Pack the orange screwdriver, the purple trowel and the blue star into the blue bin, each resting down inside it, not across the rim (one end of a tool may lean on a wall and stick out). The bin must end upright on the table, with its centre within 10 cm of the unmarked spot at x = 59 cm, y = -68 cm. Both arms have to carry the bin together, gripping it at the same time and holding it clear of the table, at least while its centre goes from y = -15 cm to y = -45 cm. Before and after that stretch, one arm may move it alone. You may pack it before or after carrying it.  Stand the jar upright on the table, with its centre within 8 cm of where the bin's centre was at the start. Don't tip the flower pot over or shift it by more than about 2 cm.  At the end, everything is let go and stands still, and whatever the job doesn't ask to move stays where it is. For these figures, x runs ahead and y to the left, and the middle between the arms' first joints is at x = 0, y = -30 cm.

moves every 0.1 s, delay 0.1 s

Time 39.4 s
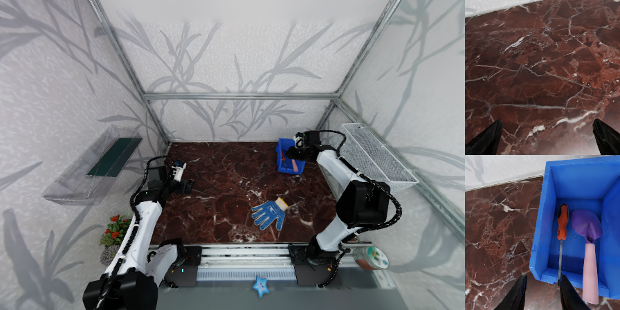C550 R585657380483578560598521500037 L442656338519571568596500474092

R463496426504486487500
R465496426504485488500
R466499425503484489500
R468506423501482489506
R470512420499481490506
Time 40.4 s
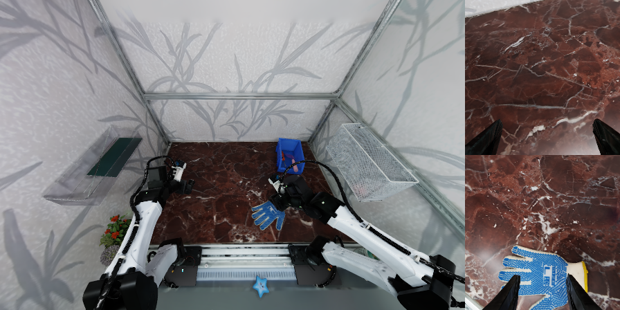C550 R550660316463580546580503559049 L442656338519571568596500474092

R478523420498472493506
R481524421498473494506
R485524422499474495500
R492525423499475495500
R496523424500476496500
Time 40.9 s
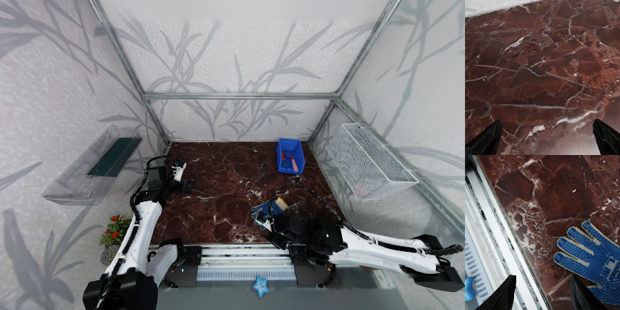C550 R538667280449584521541502591057 L442656338519571568596500474092

R503523426501477497506
R506523428502478499506
R507521438502482500505
R506519448502486501500
R502513466501493502500
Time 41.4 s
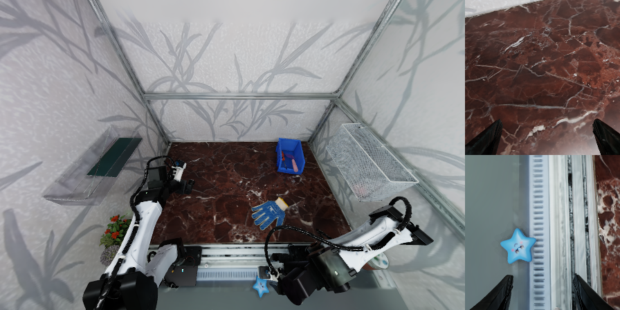C550 R539675246450586497498502600064 L442656338519571568596500474092

R500509478501497503500
R498504492501501504500
R498503500502502503500
R499503505502503503500
R500504506503503502500
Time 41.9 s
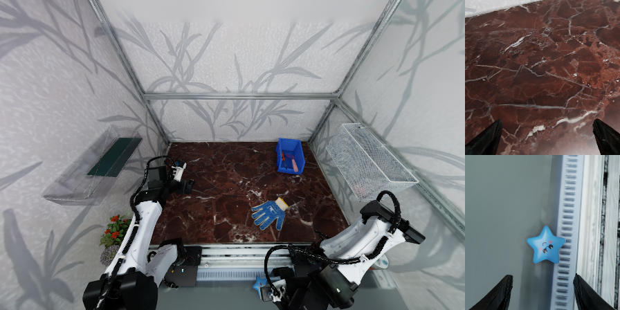C550 R539678237450586493491503600064 L442656338519571568596500474092

R501504506503503502500
R502504506503503501500
R502504506503502501500
R500501504
R500501503
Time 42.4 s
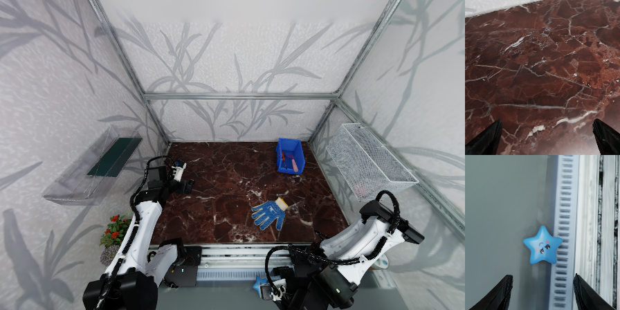C550 R539679239449586496493501600064 L442656338519571568596500474092

hold
hold
hold
hold
R495508498499499500500
R489516497499498500500
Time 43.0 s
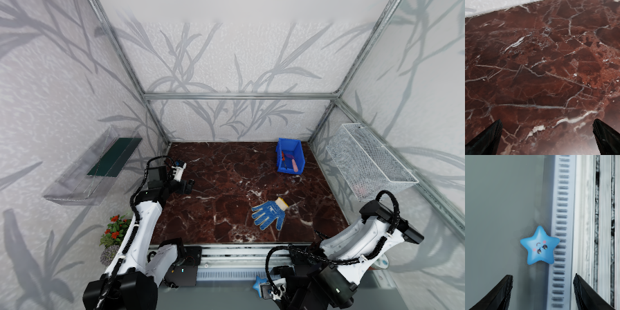C550 R539679239448585497493500600064 L442656338519571568596500474092

R486527496500497499500
R484532494499496499500
R486529492498496501500
R488524491497496502500
R489518491496496503500
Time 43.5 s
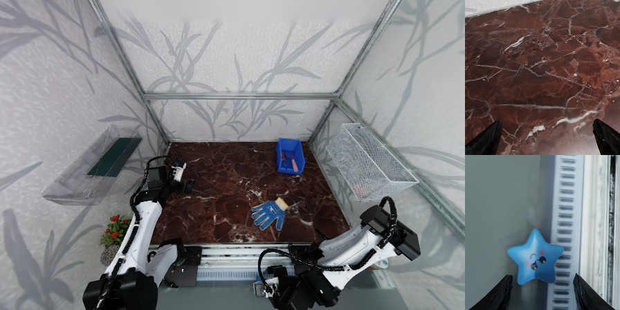C550 R536690240450587499493497600064 L442656338519571568596500474092

R490515492496497502500
R492509493497498502495
R494504493497498501495
R498503495498498499493
R500503497499498499493
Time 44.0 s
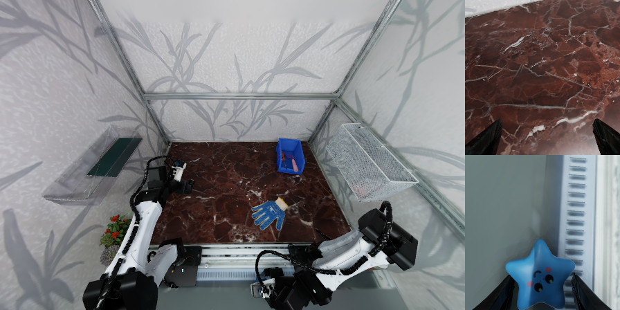C550 R533694238447585496492499600059 L442656338519571568596500474092

R501503497499498498493
R501503497499498498493
R502503498499498498493
R501502499499498499493
R501501500500499499493
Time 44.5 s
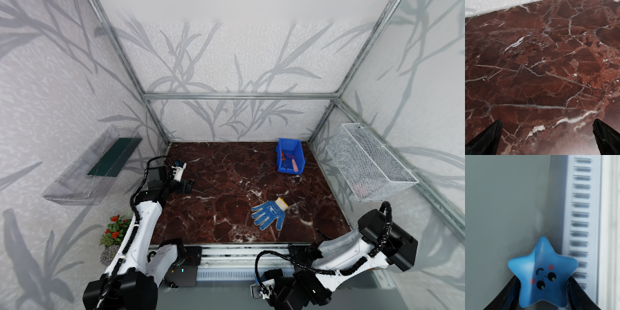C550 R533695237448585495491501600047 L442656338519571568596500474092

R501501501501499499493
R501501501501500499493
R501501501501500499495
R501501501501500499495
R501488502501501499506
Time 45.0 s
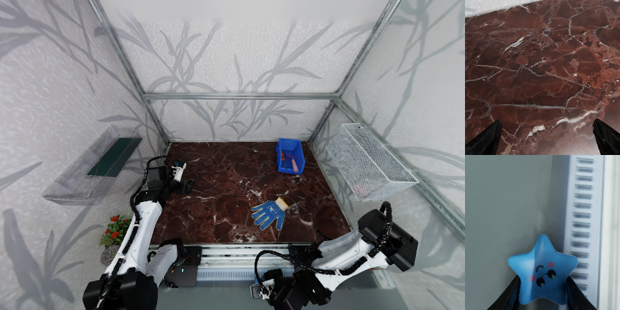C550 R533695237448585494490501599044 L442656338519571568596500474092

R501474503
R499454521500508500500
R494438537499514503500
R498439560500523503500
R508450572502527500500
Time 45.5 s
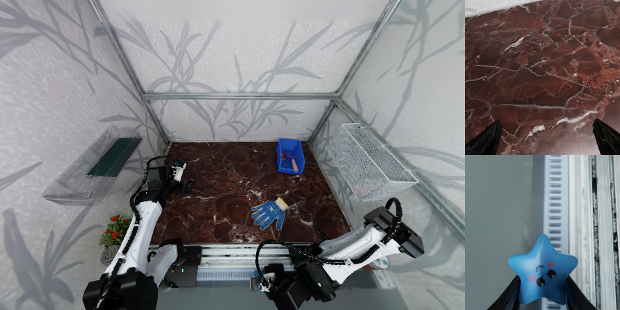C550 R531681245445584499501502600044 L442656338519571568596500474092

R520466581502529498500
R526473583502531498500
R529476582502530499500
R528475578502529501500
R528475576502527502500
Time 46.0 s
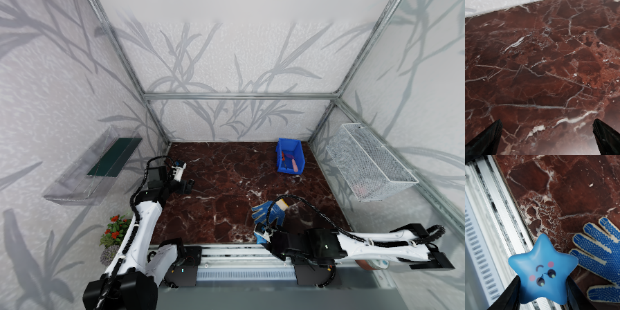C550 R538669279452584526547500588044 L442656338519571568596500474092

R529474575502526503500
R531474574504524504500
R531475573505523505500
R531477573505521505500
R530475576507521506500
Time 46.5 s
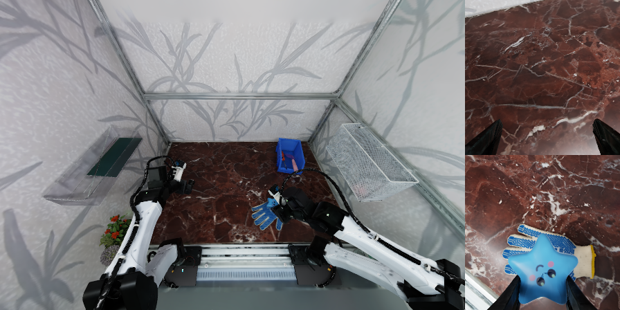C550 R555664311469584545582499558044 L442656338519571568596500474092

R529472581509521506500
R529471583511521506500
R530470586512521505500
R532472587512520504500
R535474588512519503500
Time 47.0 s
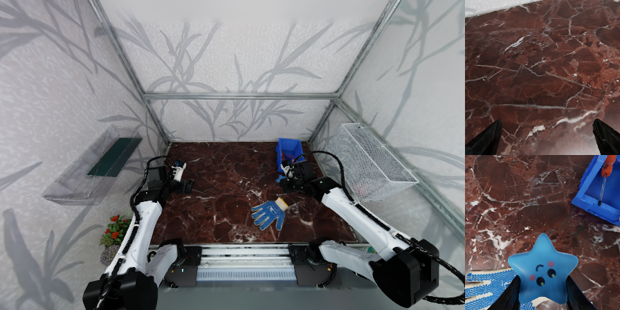C550 R572661341487584553597499526044 L442656338519571568596500474092

R537476588512518502500
R538478588512517502500
R540480587511516501500
R542482587510515500500
R543483585510515499500
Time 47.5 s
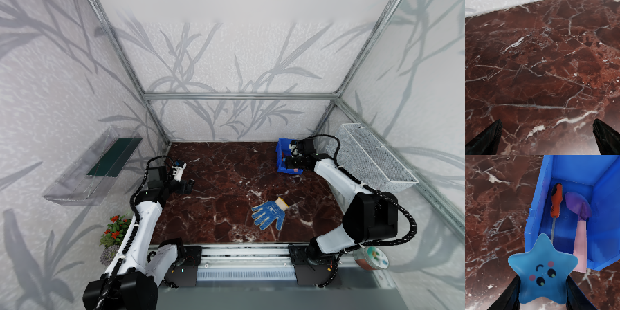C550 R588660374499581558600499503044 L442656338519571568596500474092

R539484576509514499500
R535485565508513499500
R526485547506511499500
R520486533505509499500
R512487517503507499500
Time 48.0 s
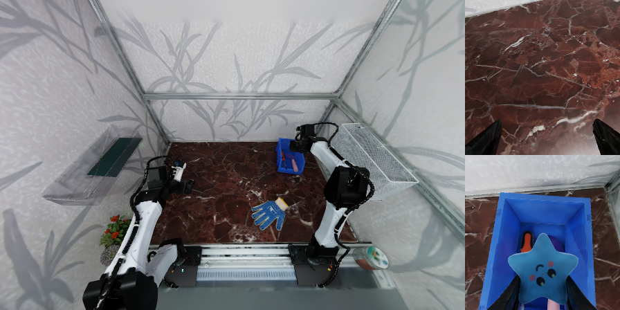C550 R601660401509577563599497489044 L442656338519571568596500474092

R507488508503505500500
R504488504503504500500
R503488503503503500500
R503488504504503500500
R504487505504503500500
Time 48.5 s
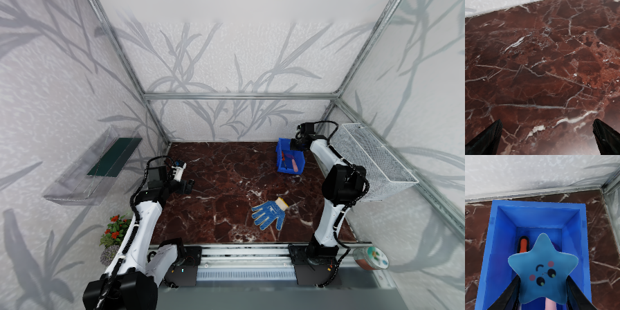C550 R603660403511578562599497487044 L442656338519571568596500474092

R503487505504503500500
R503488504504502500500
R502493502
R501496501
R500496501
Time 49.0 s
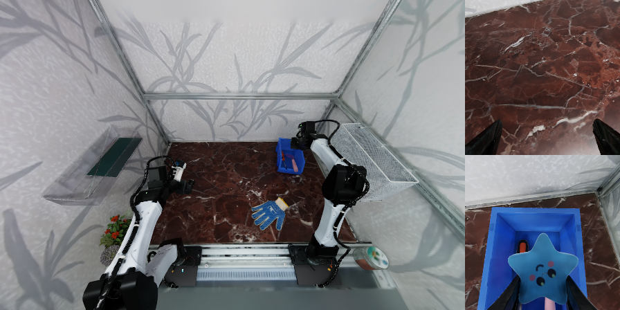C550 R603658404512577563599497484044 L442656338519571568596500474092

R499496501
R499497501
R499497500
R499498500
hold
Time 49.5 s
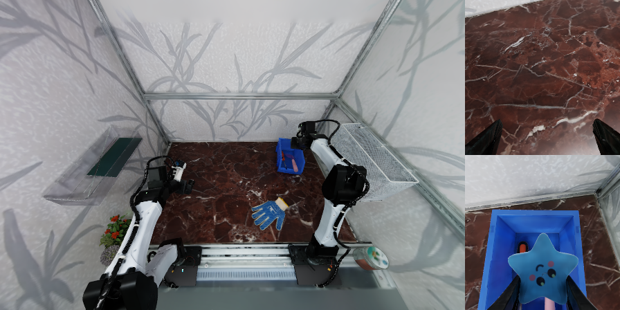C550 R604658404512576564599497484044 L442656338519571568596500474092

R499499498
R499499498
R499499498
R499498499
R499497499
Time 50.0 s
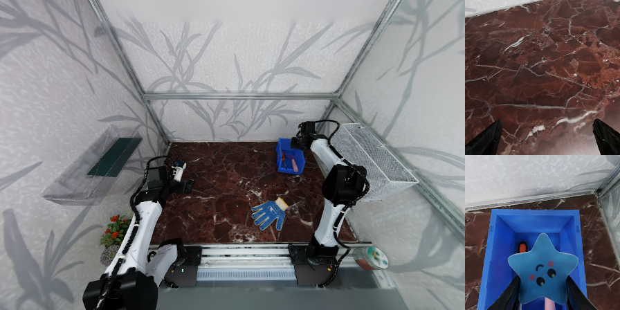C550 R604658404512576564599497484044 L442656338519571568596500474092

R499497499
R500497499
R500498499
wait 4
R500511504496500501500
R500521507492500502500
R500539513486500503500
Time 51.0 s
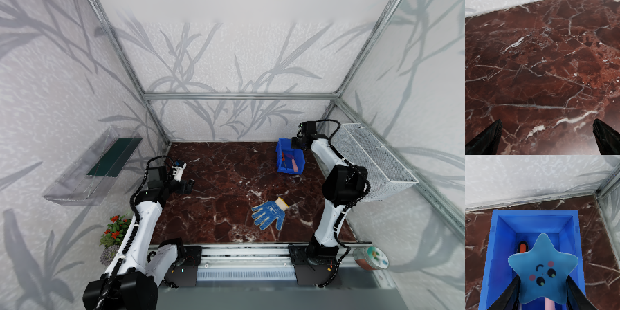C550 R604657404512576564599497484044 L442656338519571568596500474092

R500560517480500505500
R501576512478500505500
R501579504478500505500
R501567497483500504500
R500551500489500504500
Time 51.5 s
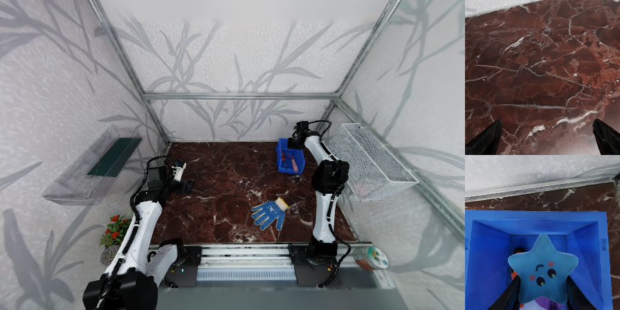C550 R604672412510584553599497485044 L442656338519571568596500474092

R500540501493500503500
R500535503495500503500
R500530502496500502514
R500526502497500502512
R500522501497500502508
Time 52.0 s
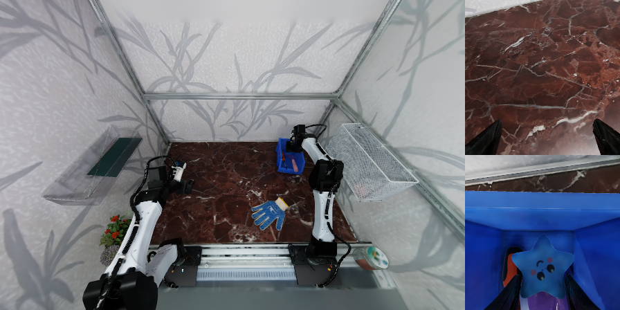C550 R604679412509587549599498485051 L442656338519571568596500474092

R500523499496500502500
R500524498495500502500
R500524498495500502500
R500509495495501502500
R499488493497501501500
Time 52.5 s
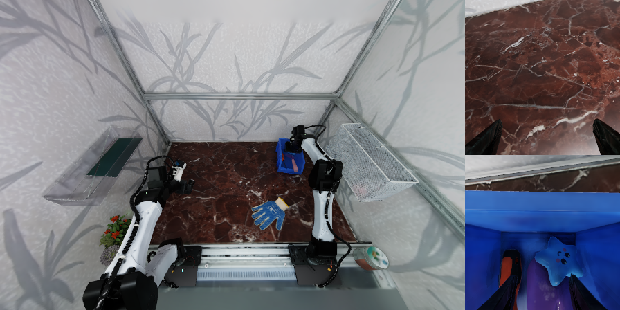C550 R604683413509587548599498485055 L442656338519571568596500474092

R498454482505501499500
R496430472512500498500
R496415455518500496500
R498398456527500495500
R502417446525501495506
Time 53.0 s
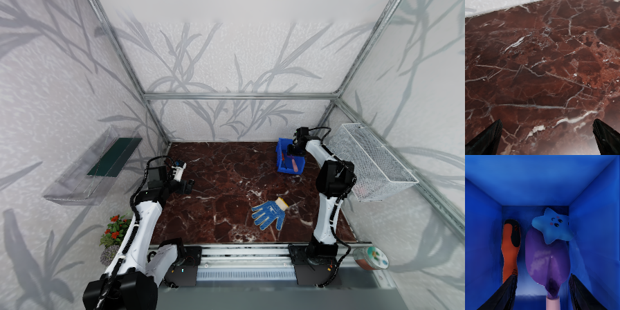C550 R604673399509587548599499484055 L442656338519571568596500474092

R505445436519501497506
R508472427511501498510
R509486422506500499507
R512488421506502499509
R511488419507502499506
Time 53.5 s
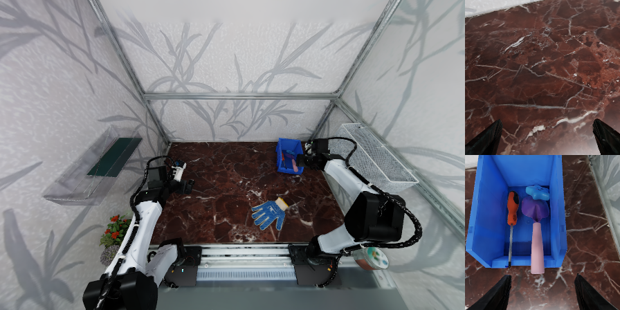C550 R606659367511579560598500482068 L442656338519571568596500474092

R512492419507506499509
R514498418507509498506
R518507417506514497509
R520514414504518497506
R525519414504524497509
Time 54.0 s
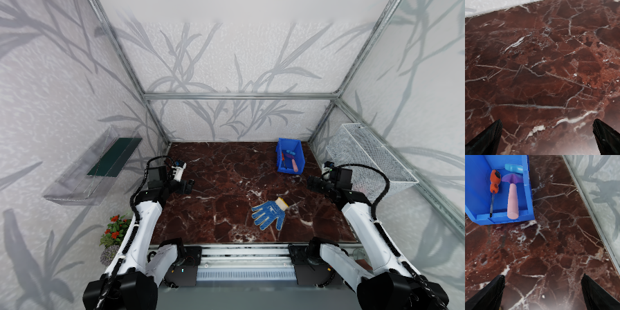C550 R612658333520573566595501470082 L442656338519571568596500474092

R528522413503528497506
R532523414501533498507
R533524414500536499500
R529521426497534500500
R521519439496528502500
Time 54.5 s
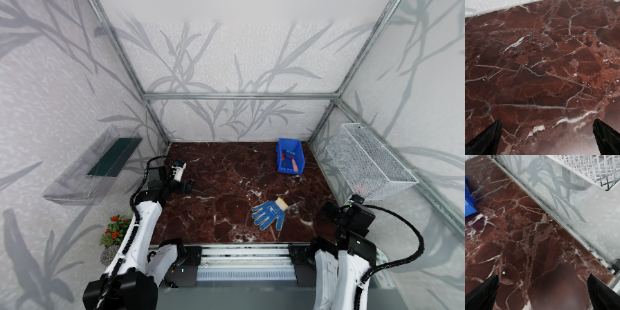C550 R626662299553563557572502431092 L442656338519571568596500474092

R514514455496522503500
R513510464497520503500
R514507458498526501500
R516506450499532499500
R512507445499535498500
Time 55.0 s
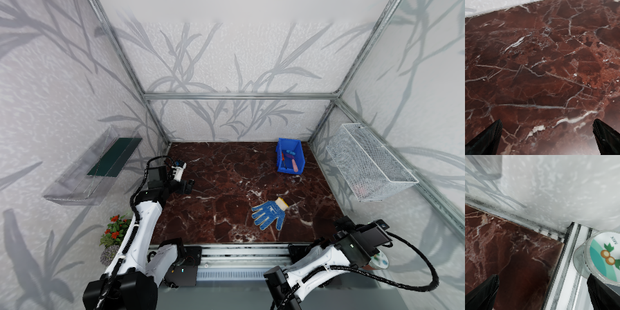C550 R635665278571565527535502406092 L442656338519571568596500474092

R506507449499532498500
R502504464499521497500
R501504475499515498500
R500503489499506499500
R501501498
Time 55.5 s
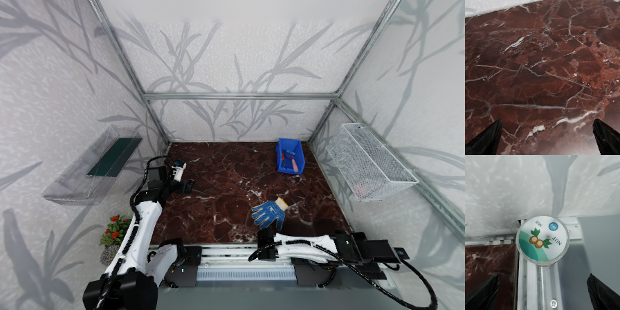C550 R637667260577564497495502400092 L442656338519571568596500474092

hold
hold
hold
hold
R508508501
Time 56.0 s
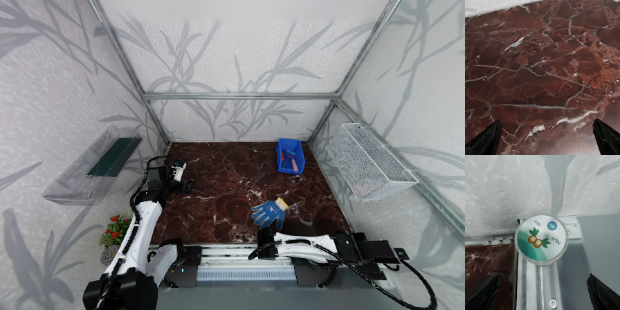C550 R637668259577564497494501400092 L442656338519571568596500474092

R515516501499498500500
R523525500
R529526500499498500500
R532521500
R533514500498499495500
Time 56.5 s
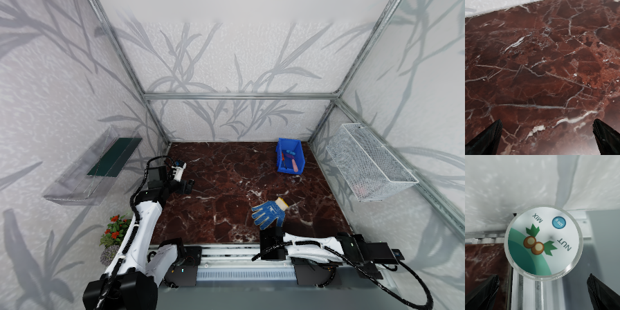C550 R642679260572569498496501400092 L442656338519571568596500474092

R533506499498499493500
R532503498498500492500
R529501497499501492500
R525500497499501492500
R519496498499501492500
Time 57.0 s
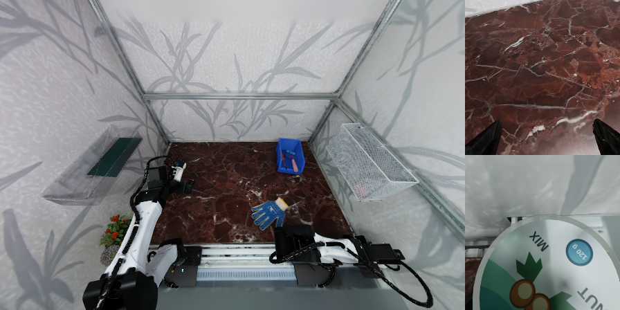C550 R650686260571570499498501400092 L442656338519571568596500474092

R514492498499501493500
R509491498499501494500
R505494498499501496500
R503497499
R502498499499501499496
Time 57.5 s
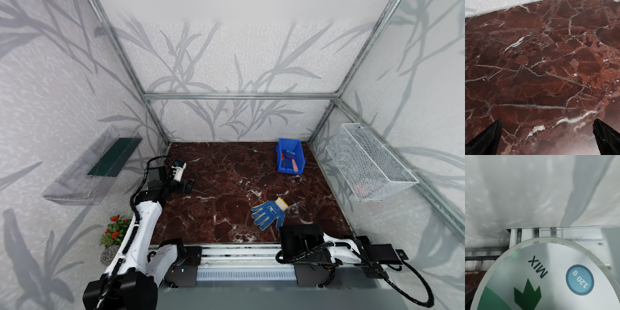C550 R654685260575566499498501400092 L442656338519571568596500474092

R501499499
hold
hold
hold
hold
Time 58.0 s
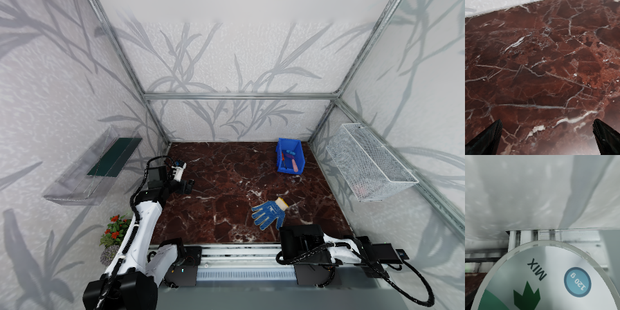C550 R654685259576565498498499400089 L442656338519571568596500474092

R500500500501500500495
R500500500501500500495
R500500500501500500490
R500500501501500500490
R500500501501500500490
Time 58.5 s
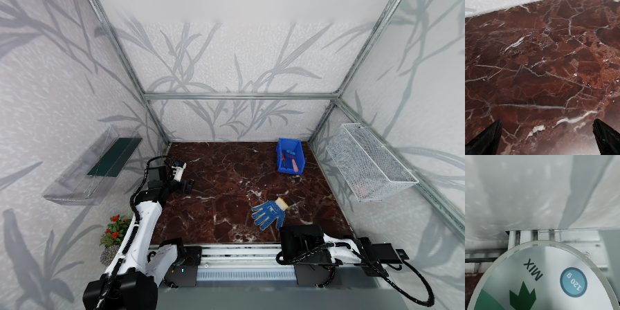C550 R654685259576565498498499400081 L442656338519571568596500474092

R500500501500500500490
R500500500500500500495
R500500500500500500495
R493488501500499500495
R486477502500499500505
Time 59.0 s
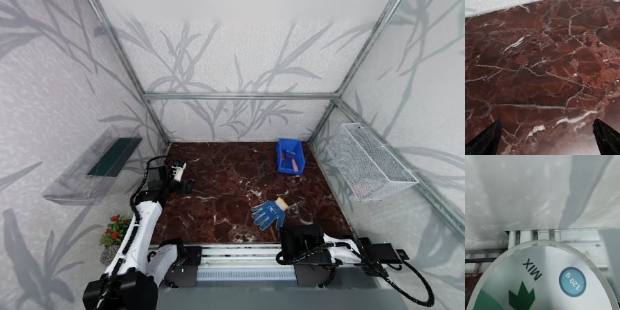C550 R654685259576566498497500400080 L442656338519571568596500474092

R475464519500490500500
R469454535500480499500
R459462555499468502500
R452475564498460505500
R452492558497461507500
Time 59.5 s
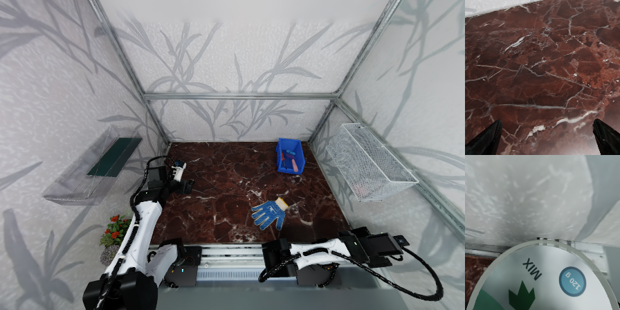C550 R647667272580557516520500402080 L442656338519571568596500474092

R457498547496467506500
R464500537496472504500
R469498534497474502500
R465493537499471500500
R458491544499466499500
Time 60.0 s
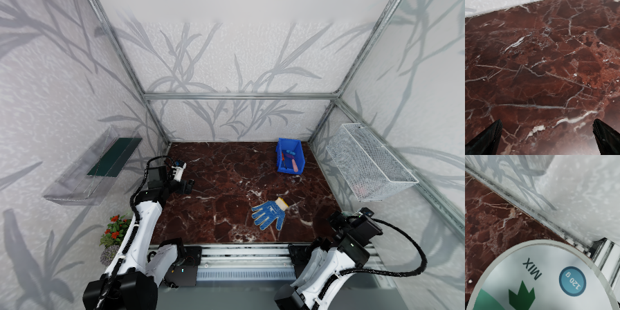C550 R631668293558564550565500424080 L442656338519571568596500474092

R455489544500465498500
R459489538500470498500
R467486530502477498500
R470483529503480497500
R458481535504476498500
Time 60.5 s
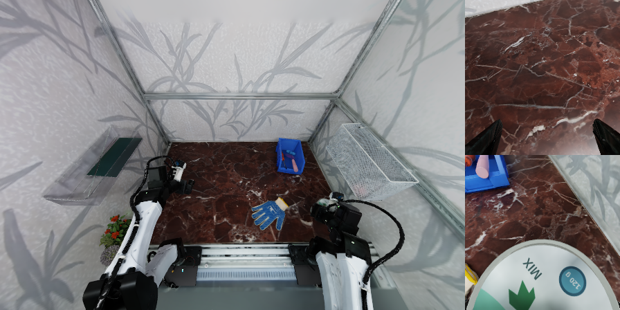C550 R612669309527567569593500464080 L442656338519571568596500474092

R445480541505471498500
R433481545505469499500
R429479546507470500500
R426478547508473501500
R423476547510474502500
